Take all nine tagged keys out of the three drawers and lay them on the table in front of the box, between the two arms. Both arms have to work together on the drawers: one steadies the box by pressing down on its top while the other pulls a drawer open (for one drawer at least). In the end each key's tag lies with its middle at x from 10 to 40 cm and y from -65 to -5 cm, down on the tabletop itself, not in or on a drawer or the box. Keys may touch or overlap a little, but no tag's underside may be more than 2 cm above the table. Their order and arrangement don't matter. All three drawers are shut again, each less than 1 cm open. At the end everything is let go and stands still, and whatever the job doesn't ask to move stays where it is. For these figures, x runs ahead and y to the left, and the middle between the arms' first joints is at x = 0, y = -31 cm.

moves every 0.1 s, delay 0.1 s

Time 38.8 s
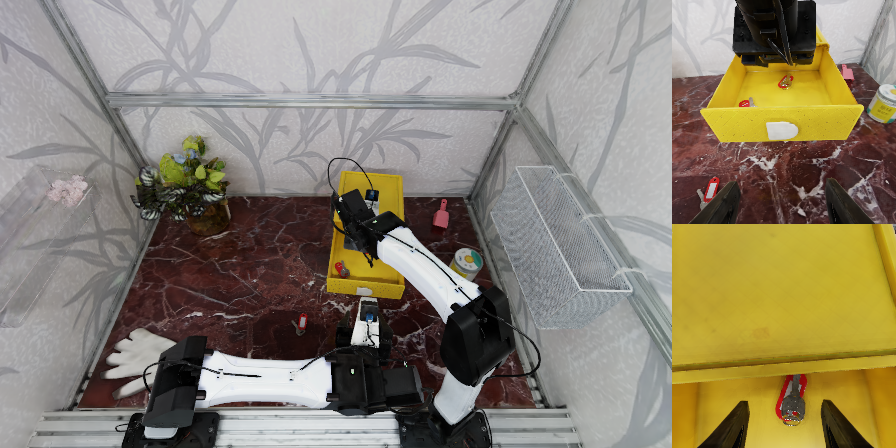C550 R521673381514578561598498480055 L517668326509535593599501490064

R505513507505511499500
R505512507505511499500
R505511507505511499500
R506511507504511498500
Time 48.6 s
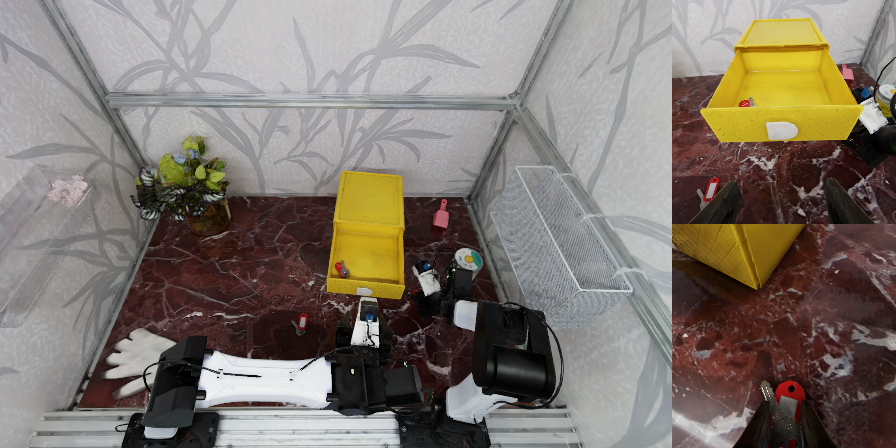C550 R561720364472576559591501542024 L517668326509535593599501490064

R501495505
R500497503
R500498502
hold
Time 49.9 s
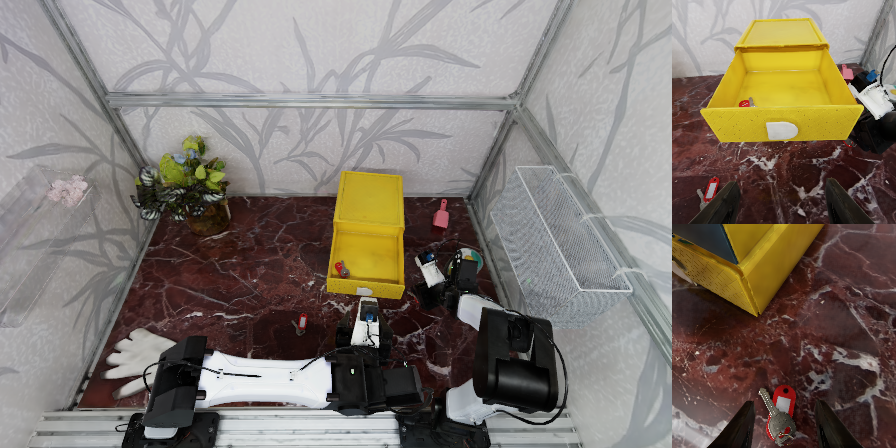C550 R562705369472572563590497544046 L517668326509535593599501490064

R497441485490492498500
R496449478486491499500
R495451474485490499500
R495447474486490499500
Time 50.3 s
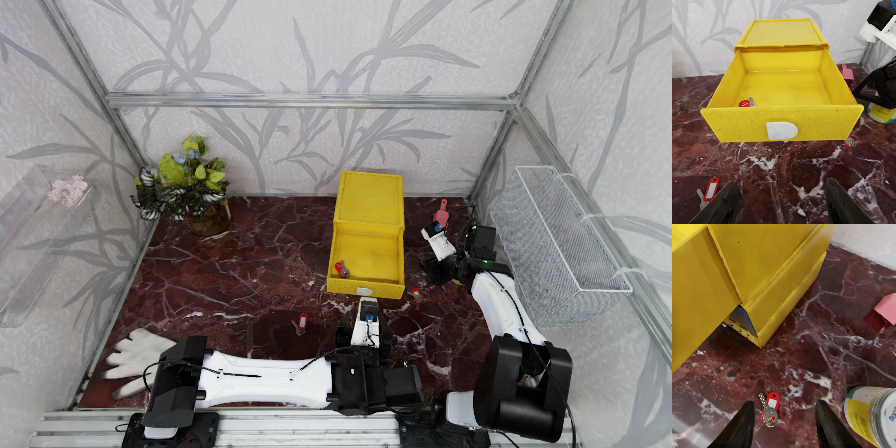C550 R562681371469574560586494551046 L517668326509535593599501490064

R491446475486490499500
R487449474485489499500
R475469472484490499500
R465485468484490499500
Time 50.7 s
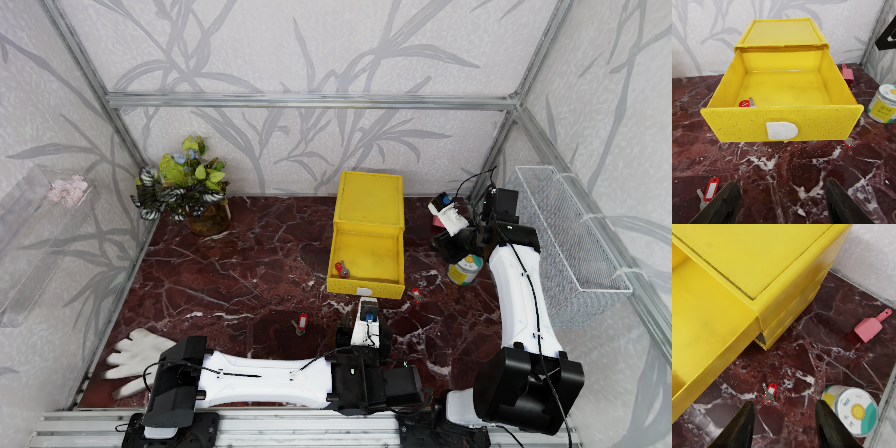C550 R561658371467576556581492558046 L517668326509535593599501490064

R458497467484491499500
R459502470486493498500
R462504475489496497500
R464507478490498497500
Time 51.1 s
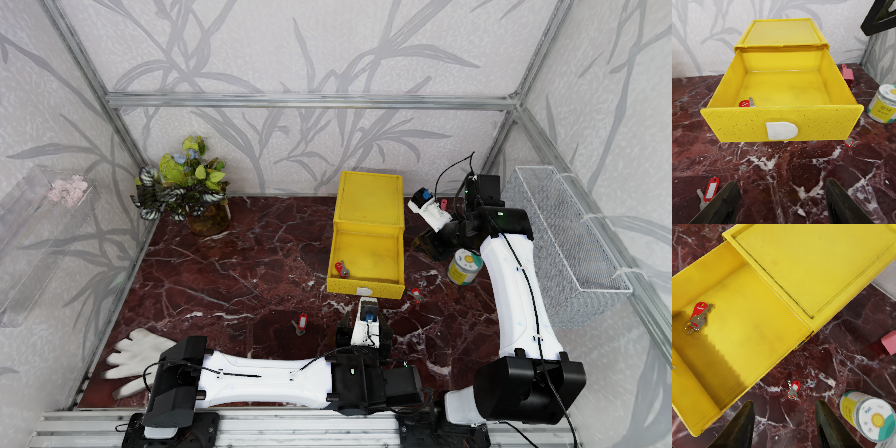C550 R546655364461581544572497569046 L517668326509535593599501490064

R476506482492500497500
R482504485494502497500
R485502487495502497500
R484501487496501498500
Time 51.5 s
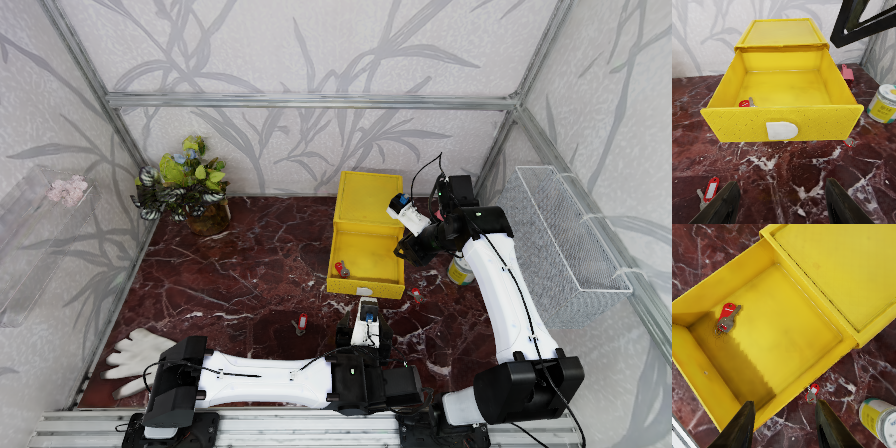C550 R537657361461584538569499572046 L517668326509535593599501490064

R486500488497501498500
R490500490497502498500
R492500491498502498500
R493499491498502498500
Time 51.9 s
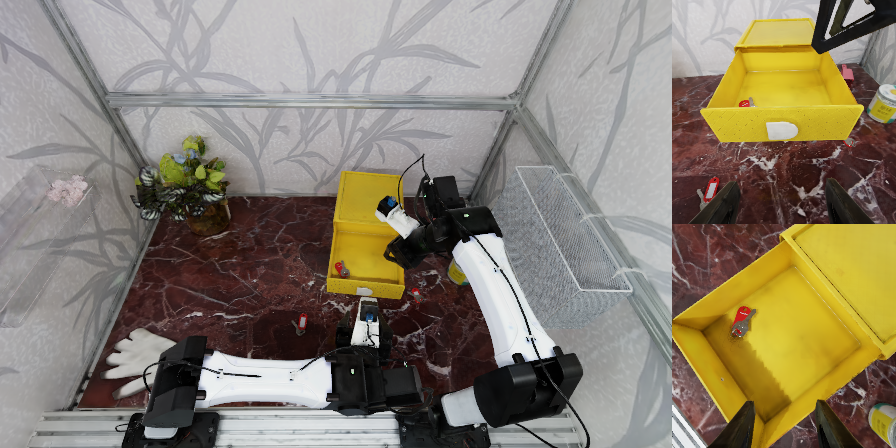C550 R532657359460584536568500573046 L517668326509535593599501490064

R494499492498502498500
R494499492498501498500
R494499493
R497500493499502498500
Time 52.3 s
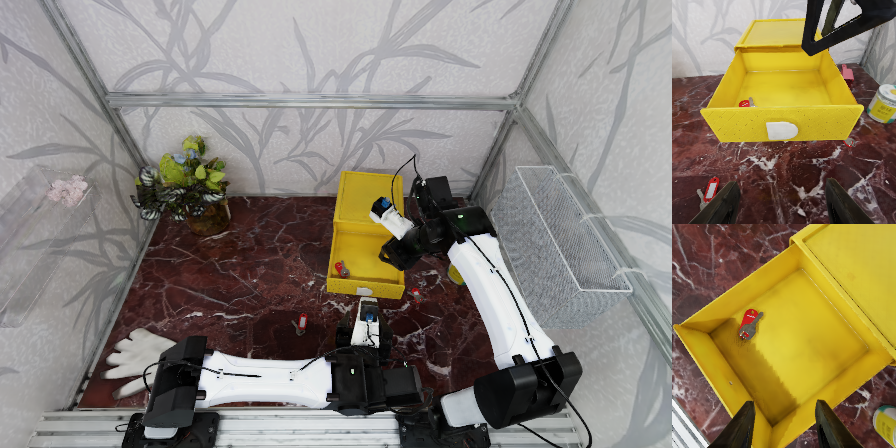C550 R529657358460585535567500574046 L517668326509535593599501490064

R499501494498502498500
R502501495498502498500
R502500495499502498500
R502500495499502498500
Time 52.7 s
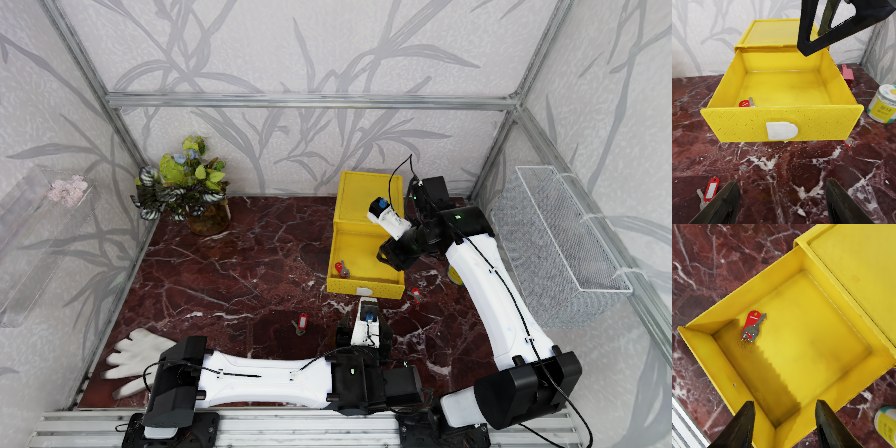C550 R529657358460585535567501574046 L517668326509535593599501490064

R502500495499502498500
R502500495
R501500495
R501499496
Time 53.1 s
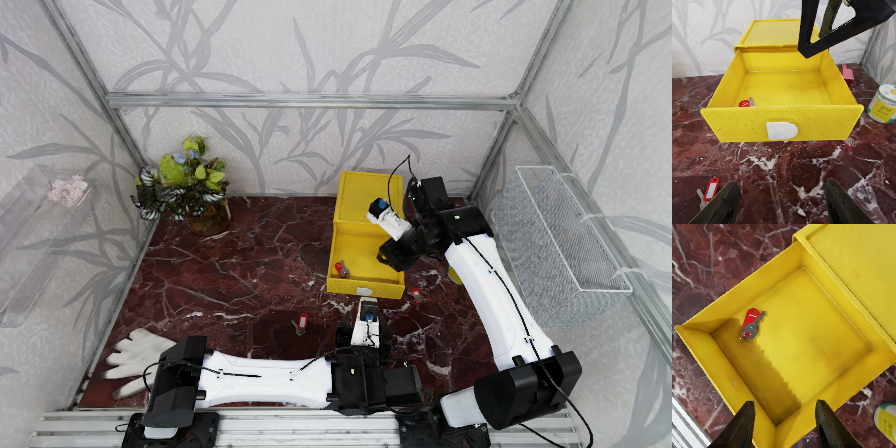C550 R529657358462586535568500573046 L517668326509535593599501490064

R500498497
R500499498
hold
hold
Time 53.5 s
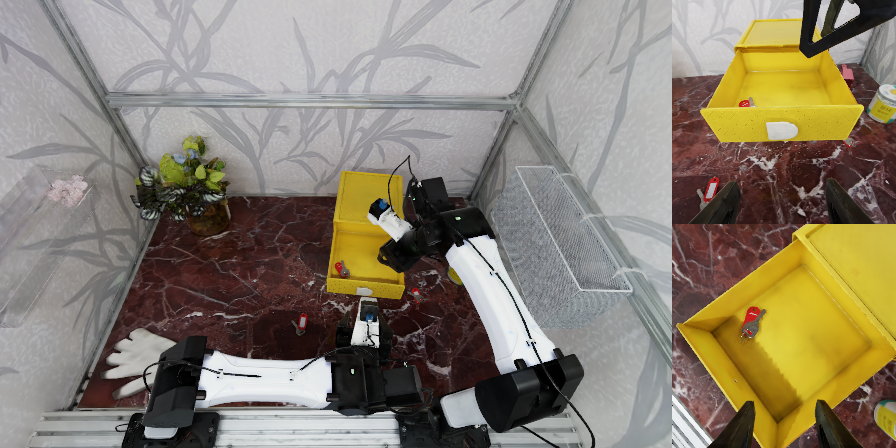C550 R529656357463586536569500573046 L517668326509535593599501490064

hold
hold
R492504502500492502527
R483507504501485504527
R476509506501479505514
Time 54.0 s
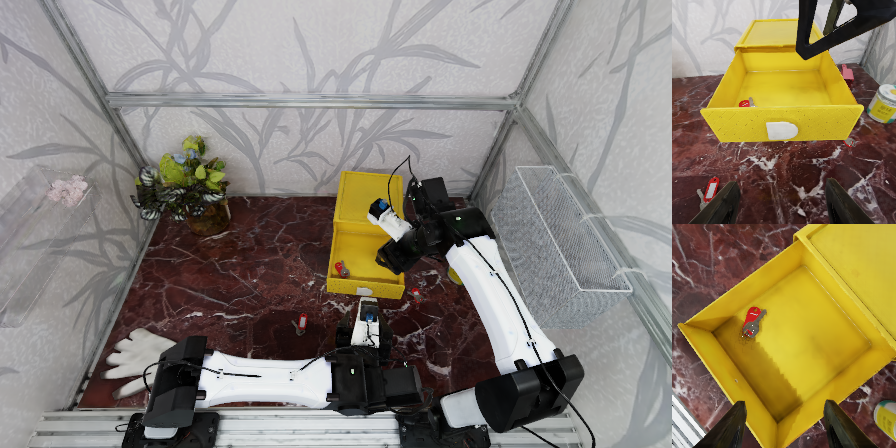C550 R528656356461585535566500575072 L517668326509535593599501490064

R471512509501475506500
R468513511502473507500
R467509512504472508500
R467504512505472509500
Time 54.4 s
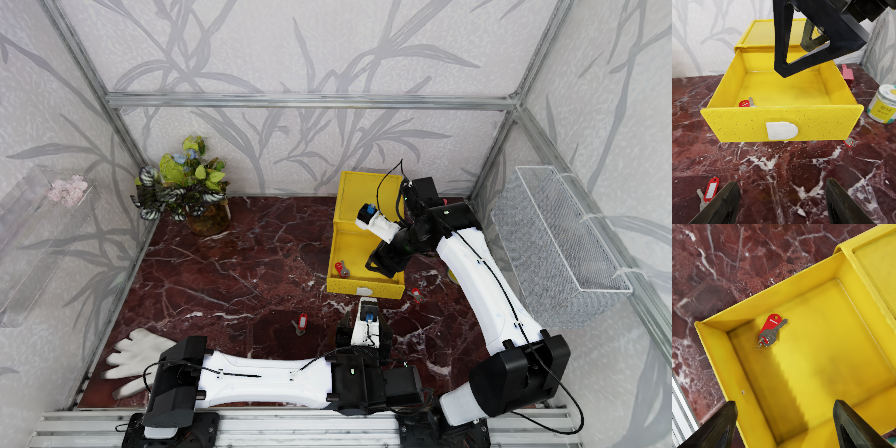C550 R521661358451584523548504588073 L517668326509535593599501490064

R467503511506471510500
R467505510505471510500
R467508508504471510500
R468516507503472509500
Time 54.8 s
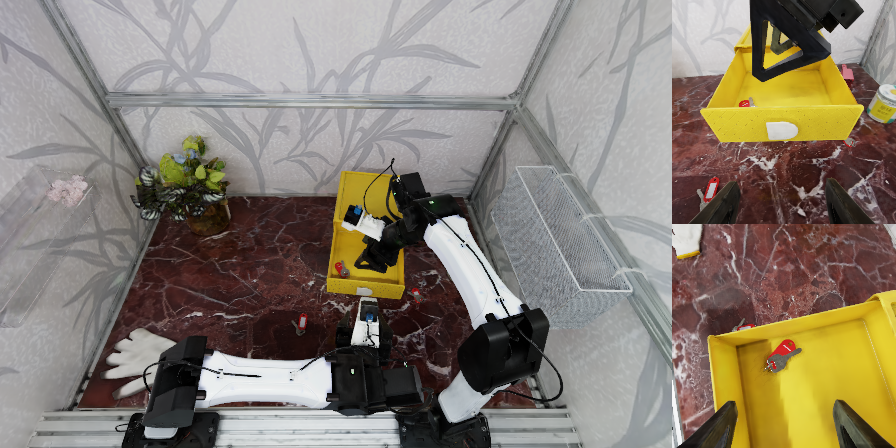C550 R513663362441579513524502597073 L517668326509535593599501490064

R472522504502475508500
R479521501501480507500
R486520501501487506500
R491519501501492505500
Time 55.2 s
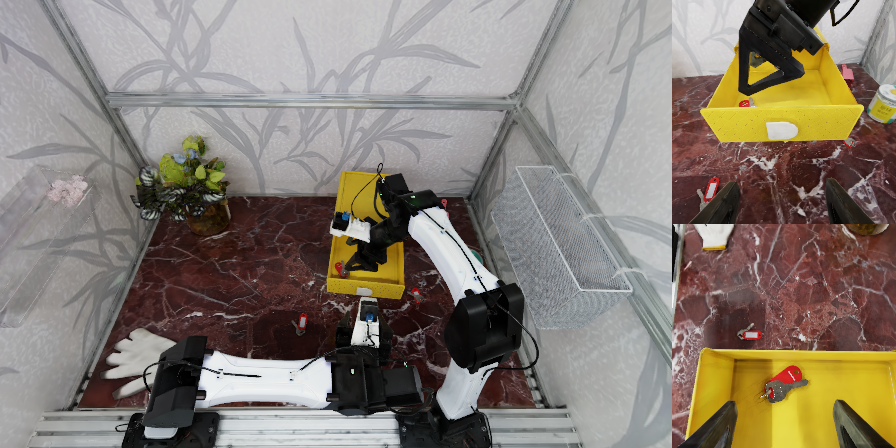C550 R507669363436577503505501600073 L517668326509535593599501490064

R493521500500494504500
R494520500499496503500
R494516501499496504500
R494514501499497504500
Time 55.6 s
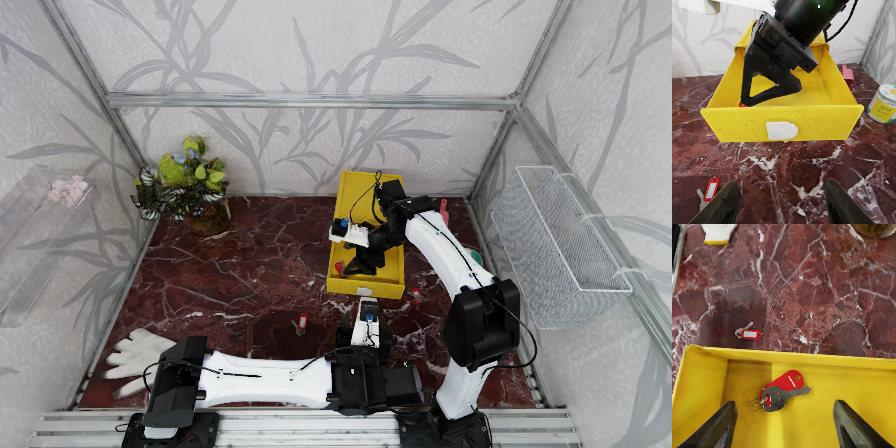C550 R506674363435576502503500600073 L517668326509535593599501490064

R495514500499497503500
R496515499498497503500
R496515499498497503500
R496512499498497503500
